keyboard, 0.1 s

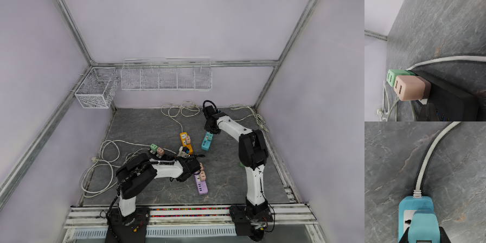R 204 809 592, 17 89 42, 93 0 -38, 26. L -82 812 394, -45 46 77, 57 81 -14, 0. Camera 884, 0 77 63, 100 0 0

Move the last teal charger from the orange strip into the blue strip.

R> x26
